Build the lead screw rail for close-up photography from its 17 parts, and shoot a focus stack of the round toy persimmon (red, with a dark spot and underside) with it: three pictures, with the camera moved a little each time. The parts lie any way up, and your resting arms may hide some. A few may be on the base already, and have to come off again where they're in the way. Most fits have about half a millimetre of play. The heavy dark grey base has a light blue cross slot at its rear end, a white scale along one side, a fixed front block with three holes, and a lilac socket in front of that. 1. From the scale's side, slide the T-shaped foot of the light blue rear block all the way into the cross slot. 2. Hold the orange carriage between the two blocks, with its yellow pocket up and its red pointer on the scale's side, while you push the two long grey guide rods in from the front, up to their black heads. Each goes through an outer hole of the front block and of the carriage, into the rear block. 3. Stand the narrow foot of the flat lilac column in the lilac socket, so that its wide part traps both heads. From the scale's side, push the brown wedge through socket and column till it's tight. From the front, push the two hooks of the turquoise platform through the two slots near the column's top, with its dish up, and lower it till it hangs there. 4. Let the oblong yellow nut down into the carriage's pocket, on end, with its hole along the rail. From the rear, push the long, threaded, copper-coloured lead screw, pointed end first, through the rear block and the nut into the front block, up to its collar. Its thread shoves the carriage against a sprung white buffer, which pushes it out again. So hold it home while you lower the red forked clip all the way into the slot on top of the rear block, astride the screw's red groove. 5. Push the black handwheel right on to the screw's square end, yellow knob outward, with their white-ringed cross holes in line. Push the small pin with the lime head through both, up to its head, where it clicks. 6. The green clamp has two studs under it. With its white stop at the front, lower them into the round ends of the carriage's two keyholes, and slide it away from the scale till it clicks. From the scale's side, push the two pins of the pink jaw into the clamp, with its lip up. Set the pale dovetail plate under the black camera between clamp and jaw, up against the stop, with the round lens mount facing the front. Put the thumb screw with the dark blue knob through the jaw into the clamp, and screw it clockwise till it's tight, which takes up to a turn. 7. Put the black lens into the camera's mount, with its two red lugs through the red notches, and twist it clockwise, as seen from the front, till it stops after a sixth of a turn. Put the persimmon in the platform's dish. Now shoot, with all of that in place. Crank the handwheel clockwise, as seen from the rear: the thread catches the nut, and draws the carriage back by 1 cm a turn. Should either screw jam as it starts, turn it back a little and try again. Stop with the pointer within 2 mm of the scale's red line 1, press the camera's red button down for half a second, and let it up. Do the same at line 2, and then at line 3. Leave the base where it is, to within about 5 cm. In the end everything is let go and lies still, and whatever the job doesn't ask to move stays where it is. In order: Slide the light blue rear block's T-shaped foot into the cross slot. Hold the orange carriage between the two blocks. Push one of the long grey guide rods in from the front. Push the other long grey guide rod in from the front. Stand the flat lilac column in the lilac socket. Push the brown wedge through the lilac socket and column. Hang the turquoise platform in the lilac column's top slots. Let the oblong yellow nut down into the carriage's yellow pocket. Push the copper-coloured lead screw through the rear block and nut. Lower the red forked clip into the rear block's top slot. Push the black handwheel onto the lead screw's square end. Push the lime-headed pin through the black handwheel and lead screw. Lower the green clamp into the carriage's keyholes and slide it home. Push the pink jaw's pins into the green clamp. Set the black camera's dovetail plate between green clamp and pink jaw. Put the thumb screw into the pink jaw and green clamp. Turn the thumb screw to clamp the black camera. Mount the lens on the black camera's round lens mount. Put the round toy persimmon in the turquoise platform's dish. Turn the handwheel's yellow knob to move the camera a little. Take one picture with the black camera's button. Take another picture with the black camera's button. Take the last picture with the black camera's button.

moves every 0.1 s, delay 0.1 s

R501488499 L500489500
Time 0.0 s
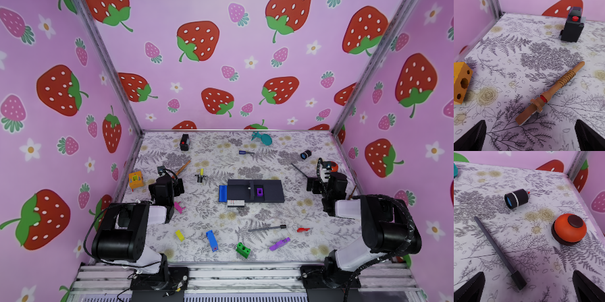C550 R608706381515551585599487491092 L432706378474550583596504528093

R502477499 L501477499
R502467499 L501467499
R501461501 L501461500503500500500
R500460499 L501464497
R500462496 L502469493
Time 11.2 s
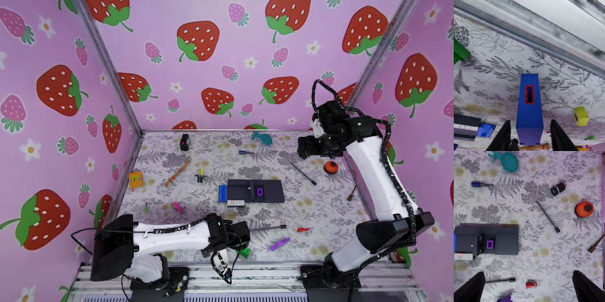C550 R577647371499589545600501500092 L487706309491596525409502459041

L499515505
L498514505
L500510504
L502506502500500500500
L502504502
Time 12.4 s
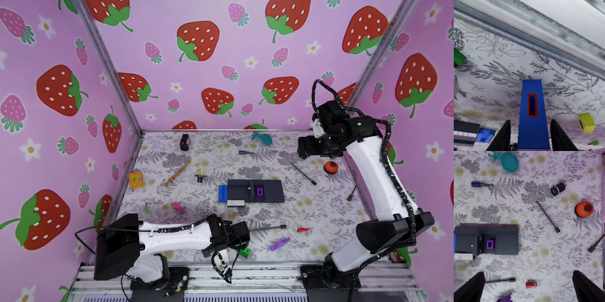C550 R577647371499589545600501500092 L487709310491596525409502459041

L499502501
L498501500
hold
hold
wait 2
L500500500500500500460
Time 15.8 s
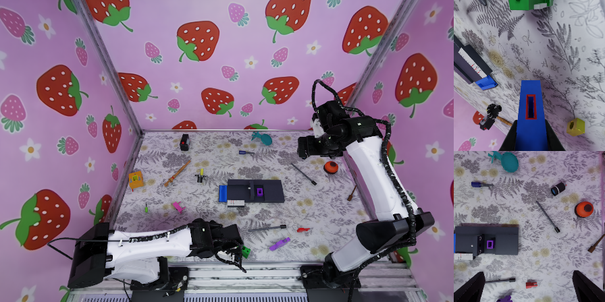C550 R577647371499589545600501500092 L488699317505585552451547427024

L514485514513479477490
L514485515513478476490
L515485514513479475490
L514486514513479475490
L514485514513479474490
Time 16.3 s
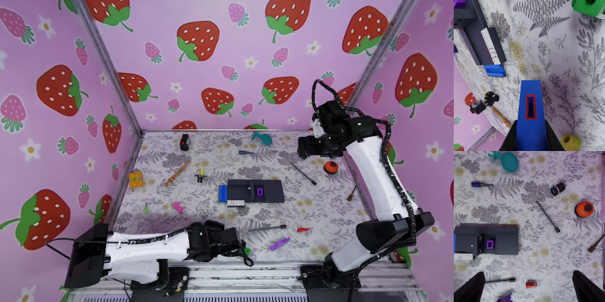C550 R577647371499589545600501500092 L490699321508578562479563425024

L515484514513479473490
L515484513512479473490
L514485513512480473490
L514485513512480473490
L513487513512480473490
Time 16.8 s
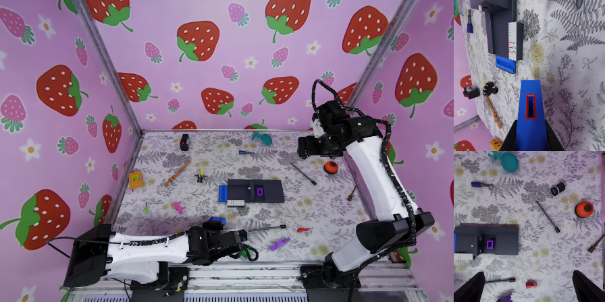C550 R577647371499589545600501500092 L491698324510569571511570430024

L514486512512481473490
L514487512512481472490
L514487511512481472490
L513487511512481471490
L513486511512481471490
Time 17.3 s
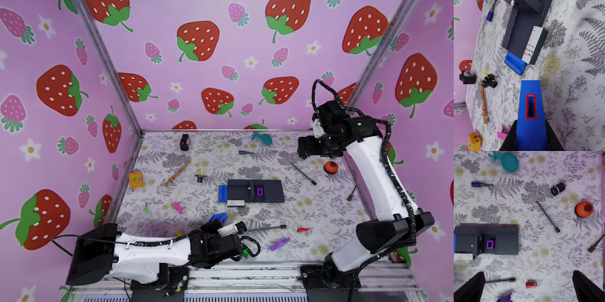C550 R577647371499589545600501500092 L493699327511560579542569441024

L512486511513481470490
L512486511513482470490
L511487511513482470490
L511488510512483469490
L512488510512483469490
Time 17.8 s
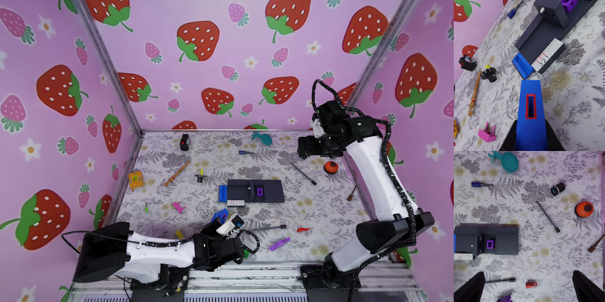C550 R577647371499589545600501500092 L494700330509551586569559458024

L511489509512483468490
L511489509513483468490
L509490510513483468490
L507491511513483468490
L505493513513483467490
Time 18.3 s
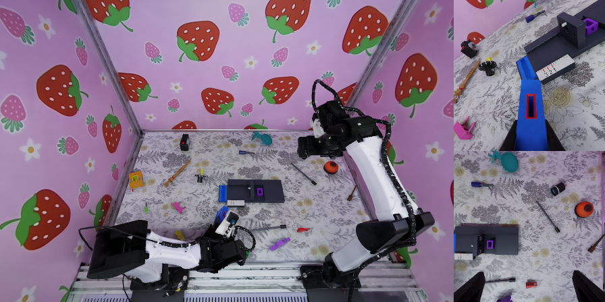C550 R577647371499589545600501500092 L495702332507541591588540475024

L504495514513482467490
L504499516513483468490
L504500517513484470490
L504498515512486473490
L506495513510490478490
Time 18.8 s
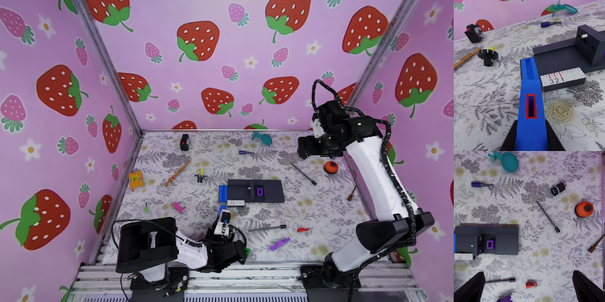C550 R577647371499589545600501500092 L495709336502533594598518492024

L507492512509493481490
L505492511508494486490
L505494510507495489490
L506495509506496492490
L505497508505497493490
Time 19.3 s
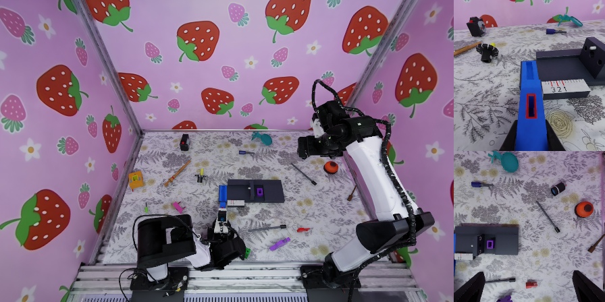C550 R577647371499589545600501500092 L496710340501529596600505497024

L504497507504498495490
L502496505504498496490
L501495503504497498490
L502494502504498498490
L502494502503498498490
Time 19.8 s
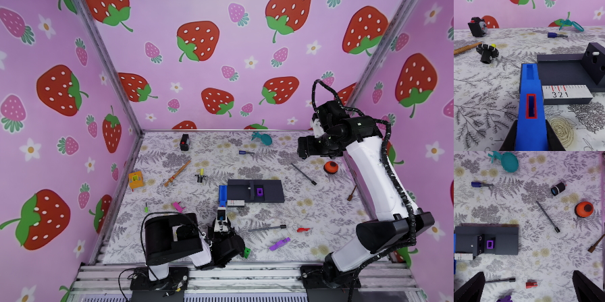C550 R577647371499589545600501500092 L496710341501528596600503499024

L502494502503498498490
L502495501503498498490
L502495501503498498490
L502495501503498498490
L502495501503498498490
L502495501503498498490
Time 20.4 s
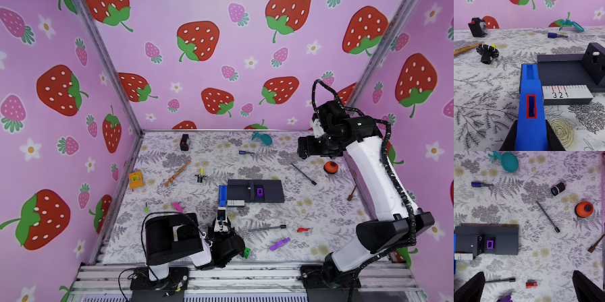C550 R577647371499589545600501500092 L495710341500527596600503500024

L502495501502498498490
L503496501
L502497501
hold
hold
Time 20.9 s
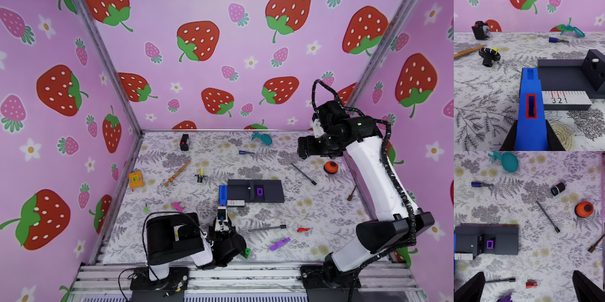C550 R577647371499589545600501500092 L496709342498525597600501501024

hold
hold
hold
hold
hold
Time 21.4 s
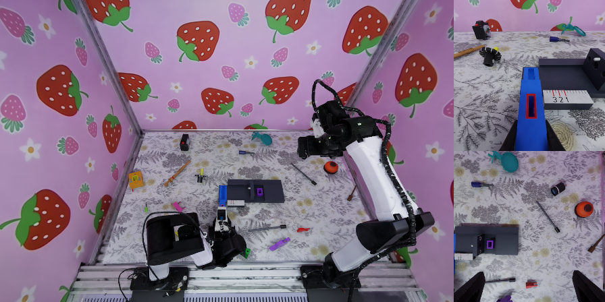C550 R577647371499589545600501500092 L496709342498525597600502502024

hold
L501498503
L501497506
L502497507500501498490
L503497508
L504497509500502498490
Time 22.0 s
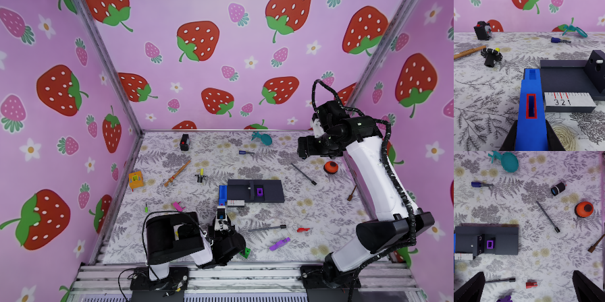C550 R577647371499589545600501500092 L495708343497525597600501503024

L504499507500503499490
L504502506499503500490
L504506506499503500490
L503508504498503501490
L503507503499503502490
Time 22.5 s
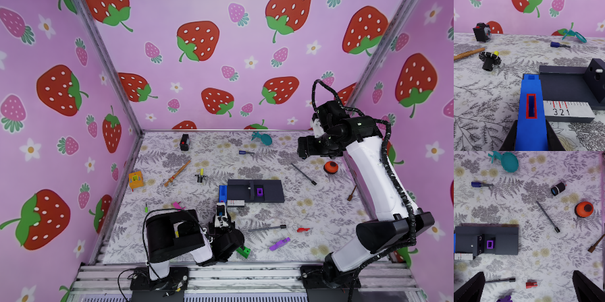C550 R577647371499589545600501500092 L495708346497524597600498503024

L503505501499503501490
L503505501499503501490
L500500500500500500490
hold
hold
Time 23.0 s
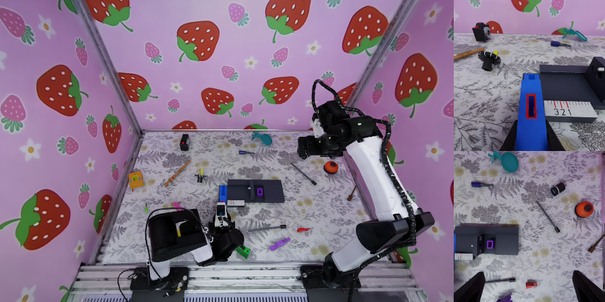C550 R577647371499589545600501500092 L495708346498524597600499503024

hold
L501503499499501501490
L502505498498502502490
L503506497498502502490
L502504499498502501490
L501502502
L501502503
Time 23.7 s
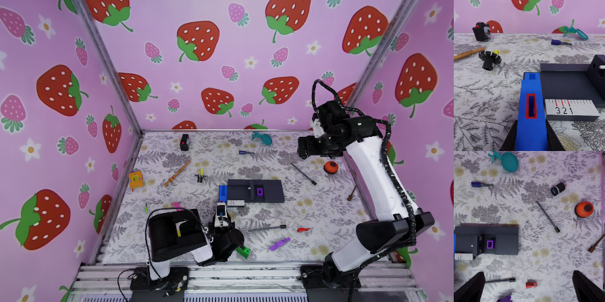C550 R577647371499589545600501500092 L495708346498525597600500502024

L502501502
L502501501
L502501500
hold
hold
hold
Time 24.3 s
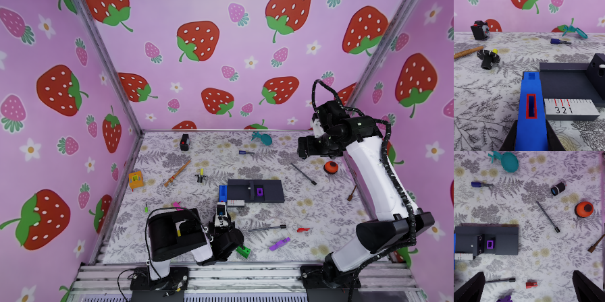C550 R577647371499589545600501500092 L496709346498525597600500502024

hold
hold
hold
hold
hold
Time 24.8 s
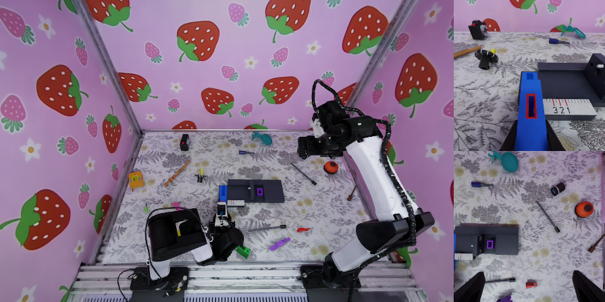C550 R577647371499589545600501500092 L496709346499526597600500501024

L499501501
L499502503500500501490
L499502504
L499502505500499502490
L500500500500500500490
L500500500
L501500498
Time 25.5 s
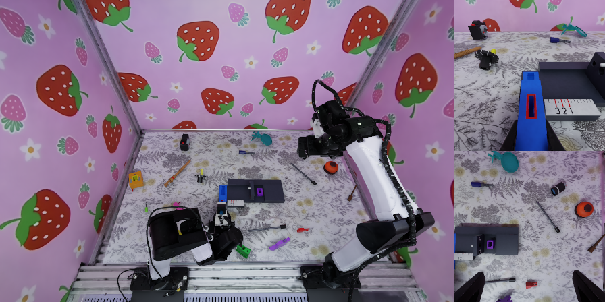C550 R577647371499589545600501500092 L496709347499526597600501501024

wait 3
L504499498
L506499499
L509499499501499499490
L510498499
L505498498
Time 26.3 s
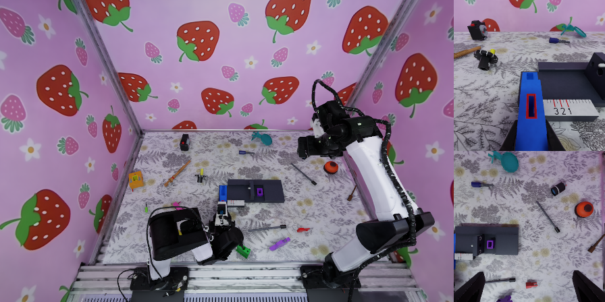C550 R577647371499589545600501500092 L496709347499525597600501501024

L501497499500500500490
L500497499
L498497499
L496497500
L496499500
L497501500
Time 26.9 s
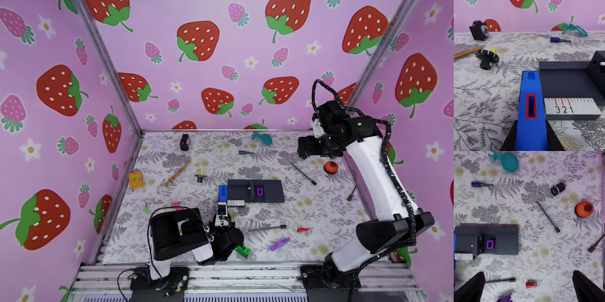C550 R577647371499589545600501500092 L496710346499526597600502501024

L501500500
L505499501501500499490
L507499501501500499490
L509499500
L509499500
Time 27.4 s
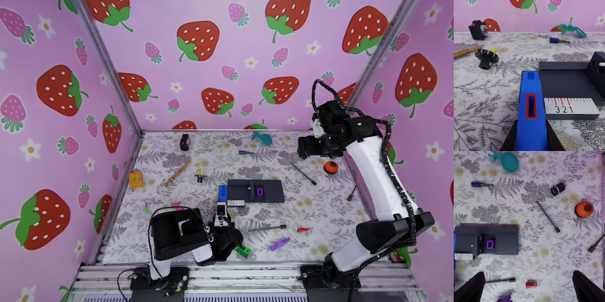C550 R577647371499589545600501500092 L496710347499525597600500501024

L505498502
L502498503500499501490
L501497503
L500497503
L501498502
L501499501
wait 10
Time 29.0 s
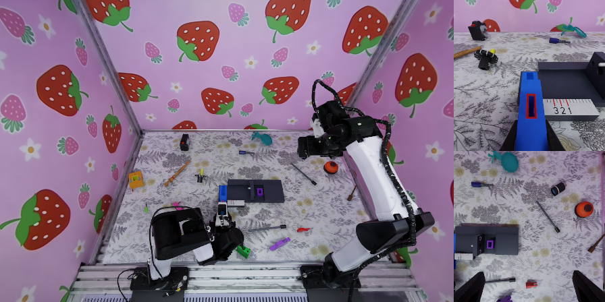C550 R577647371499589545600501500092 L496710347499525597600501501024

L501499504
L502499506
L504500508
L504500508
L504500509
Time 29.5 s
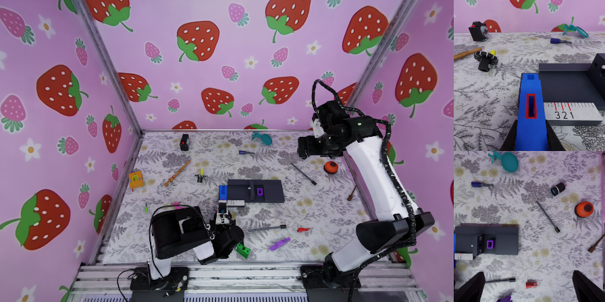C550 R577647371499589545600501500092 L496709349497526597600503502024

L504500509
L504500510
L504500510
L504500509
L504500510
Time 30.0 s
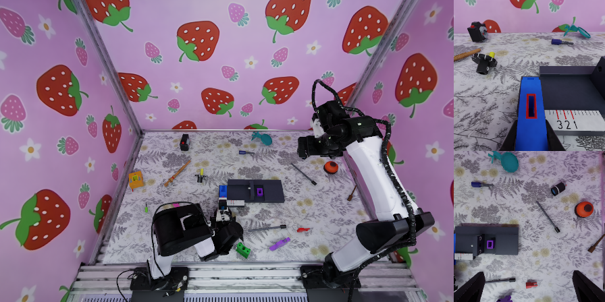C550 R577647371499589545600501500092 L496709352497526597600502502024

L504500510
L504499510
L504499510
L504500511
L504500511
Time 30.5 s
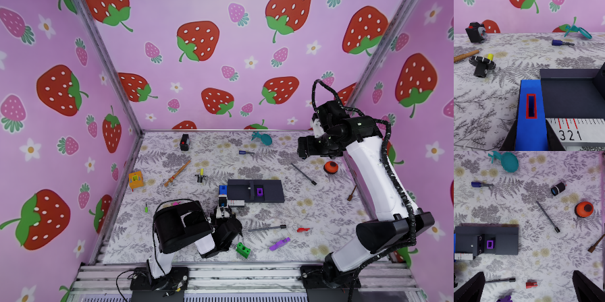C550 R577647371499589545600501500092 L496709355497526597600502502024

L504499512
L500500500500500500490
L500500500
L499500499
L499499498
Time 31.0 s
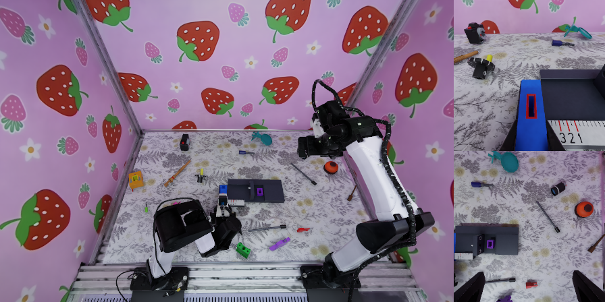C550 R577647371499589545600501500092 L496709355498526597600503502024

L499499499
L498499499500500500525
L499499499500500500525
L499499499500500500522
L499499499
L499500499
L499500498
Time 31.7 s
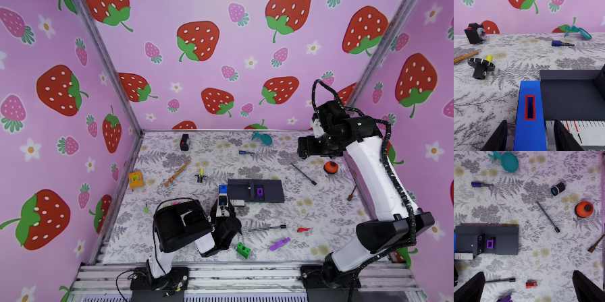C550 R577647371499589545600501500092 L496709356498526597600502502048

L498501498
L499501498
L498501499
L498502499
L498502499
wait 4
L498498488
L496496476500499501500
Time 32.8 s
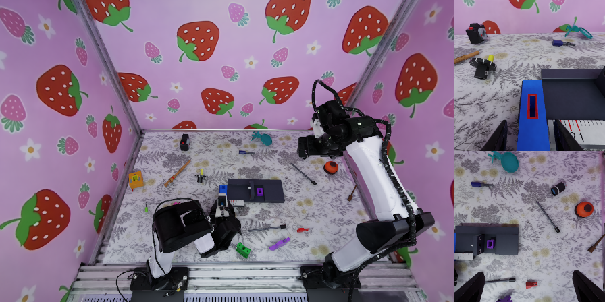C550 R577647371499589545600501500092 L495709355497526597600503502048

L501492467499500500500
L507489466498500498500
L506499477489501500500
L505509488482501502500
L504516495476502504500
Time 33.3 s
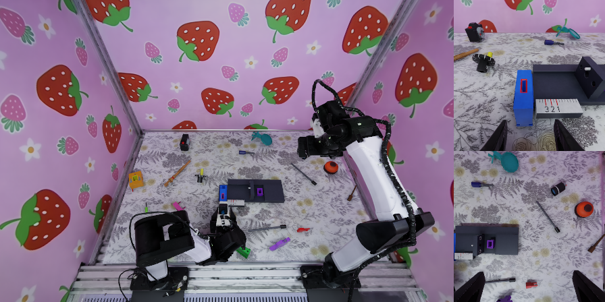C550 R577647371499589545600501500092 L499704344502530595600499498048

L502522494472503505500
L497523492470503506500
L495521489469502505500
L493518487469501504500
L492516486469500503500
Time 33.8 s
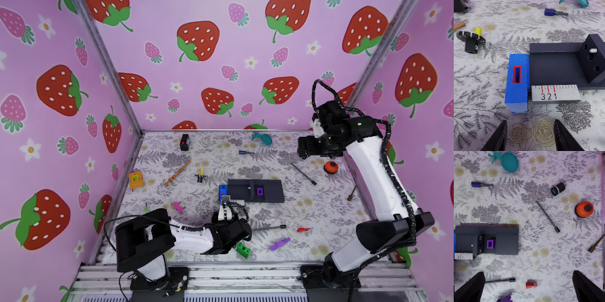C550 R577647371499589545600501500092 L499708344502558582600501497048

L489516487469498502500
L488515488469497501500
L491515493476498501460
L496514496482500500460
L500512499488501500477
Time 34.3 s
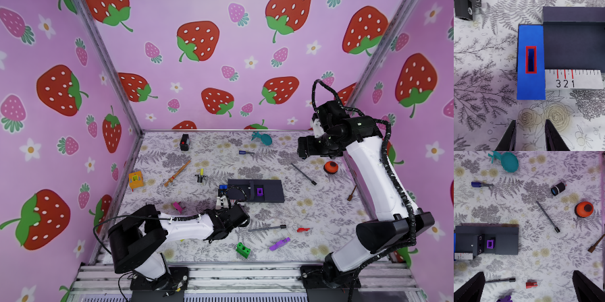C550 R577647371499589545600501500092 L495712343499579561600501501008

L502511502491501501500
L503510504493502501500
L503510505493502501500
L503508505494502501500
L505505503496502501500
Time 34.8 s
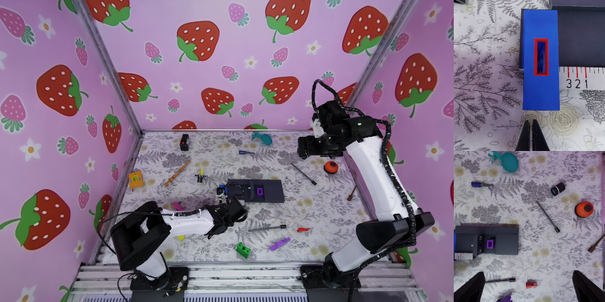C550 R577647371499589545600501500092 L494716344498583555600501501004

L505503501497502501500
L504503500498502501500
L504502500
L504502500
L504502500
L504503500
L503502500
L502502500
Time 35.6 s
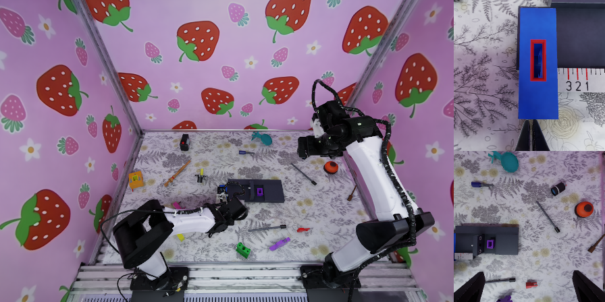C550 R577647371499589545600501500092 L495716344498584554600502500004

hold
hold
hold
hold
hold
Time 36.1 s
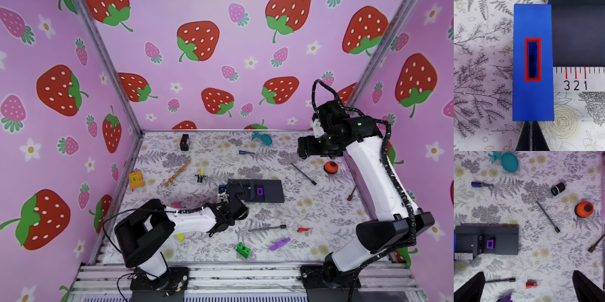C550 R577647371499589545600501500092 L496717344498585553600502499004

hold
L500500503
L500500506
L499499507
L499499509
L501499509
L501499509
L502499509
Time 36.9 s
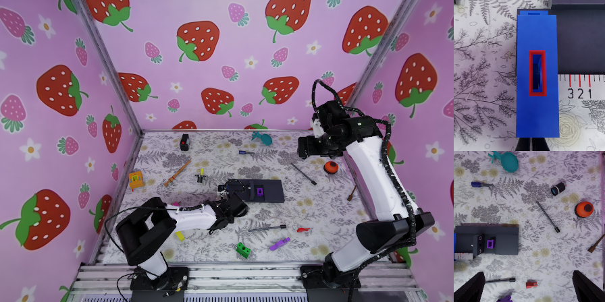C550 R577647371499589545600501500092 L495717347497585553600503500004

L502498510
L503498510
L503498511
L503498512
L502498511
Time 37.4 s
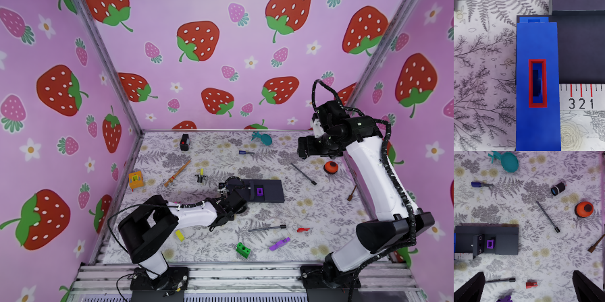C550 R577647371499589545600501500092 L495717350497585552600504499004

L503498511
L503498512
L503497512
L503497512
L503497512
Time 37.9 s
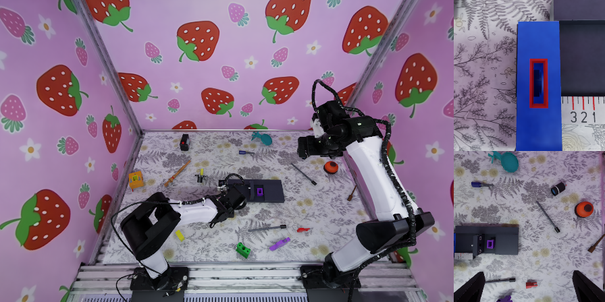C550 R577647371499589545600501500092 L495717352497586552600504499004

L503497512
L503497512
L503497513
L503497512
L503498513
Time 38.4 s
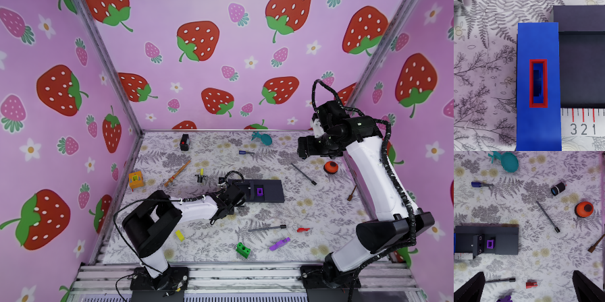C550 R577647371499589545600501500092 L495717356497586552600504499004

L503498513
L503498512
L503497512
L503497512
L503497512
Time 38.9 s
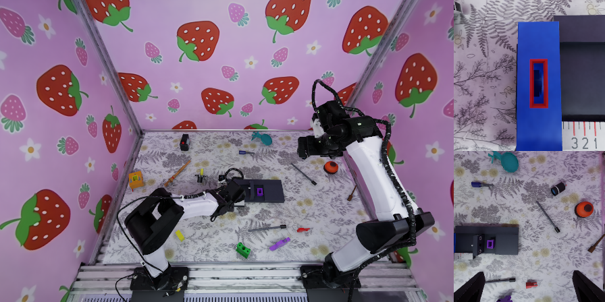C550 R577647371499589545600501500092 L495717359497586551600504499004

L503497510
L503496509502499498500
L502496506503499498500
L502496503503499498500
L501496500503499498500
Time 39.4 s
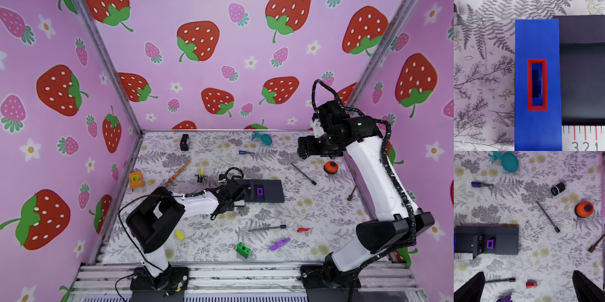C550 R577647371499589545600501500092 L495717359497586550600504498004

L501497497503498498500
L500497495503498499500
L498497493503498499500
L498497490503498499500
L499496495504498498500
L502493501504498497500
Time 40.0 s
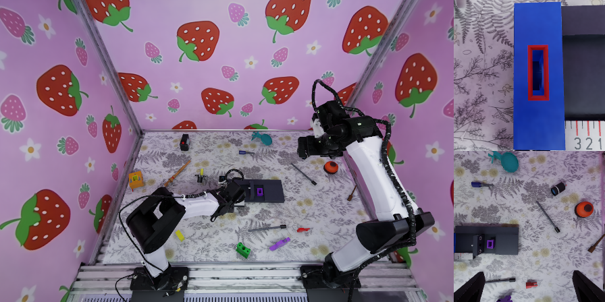C550 R577647371499589545600501500092 L495719356497587549600505498004

L503491505504498497500
L502491505504498497500
L502491505504498497500
L502491505504498497500
L502491504504498497500
L503491504504498497500
L502492504504498497500
L501493503503499498500
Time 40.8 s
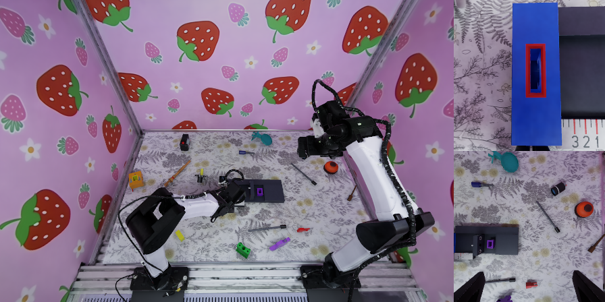C550 R577647371499589545600501500092 L496717358498586552600503499004

L500496502
hold
L498502499
L498502498
L498502498
L498502498
L498502498
L499502498
